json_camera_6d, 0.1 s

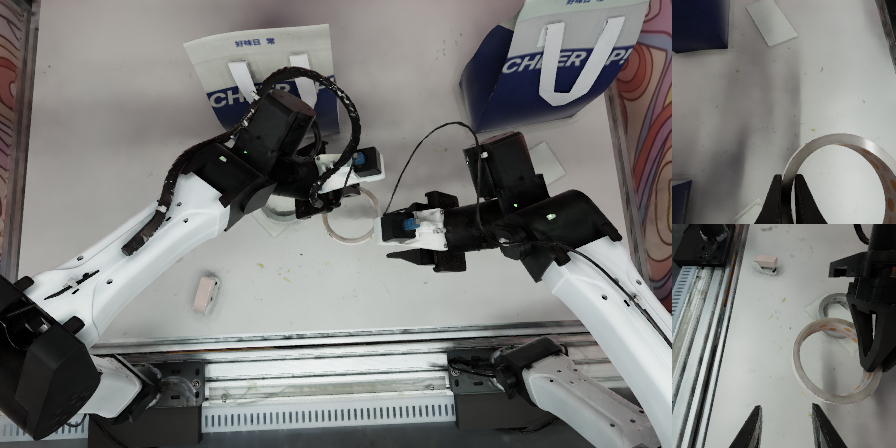R 83 25 611, -72 17 67, -7 -98 18, 36. L 24 -55 663, 71 8 70, 7 98 -19, 11. Camera 773, -1 -17 -99
{"right": {"position": [0.083, 0.025, 0.611], "rotation": [-0.687, -0.085, -0.722, -0.069, -0.981, 0.181], "gripper": 0.036}, "left": {"position": [0.024, -0.055, 0.663], "rotation": [0.697, -0.184, -0.693, 0.072, 0.980, -0.187], "gripper": 0.011}}

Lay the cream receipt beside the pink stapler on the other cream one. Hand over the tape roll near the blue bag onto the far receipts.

{"right": {"position": [0.070, 0.025, 0.619], "rotation": [-0.691, -0.090, -0.717, -0.061, -0.981, 0.182], "gripper": 0.037}, "left": {"position": [0.024, -0.055, 0.663], "rotation": [0.697, -0.184, -0.693, 0.072, 0.980, -0.187], "gripper": 0.000}}
